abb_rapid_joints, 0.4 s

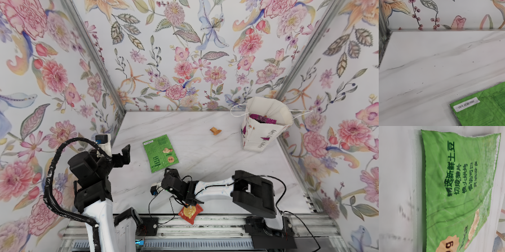R joints 74 121 70 14 34 -64, 235 174 58, 72 48 -51, 45 24 86, 25. L joints 32 40 40 -23 30 13, 267 375 259, 94 0 -34, 0 -100 0, 94. Camera -61 59 799, 64 0 -77, 0 -100 0
T_ROB_R: MoveAbsJ [73.9,121.2,69.9,13.6,34.0,-64.1], vmax, fine, tool0;
T_ROB_R: g_MoveTo 25.1;
T_ROB_L: MoveAbsJ [31.9,40.4,39.9,-23.1,29.5,12.6], vmax, fine, tool0;
T_ROB_L: g_MoveTo 94.0;

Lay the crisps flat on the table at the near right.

T_ROB_R: MoveAbsJ [73.3,126.5,69.7,20.5,34.2,-64.3], vmax, fine, tool0;
T_ROB_R: g_MoveTo 25.6;
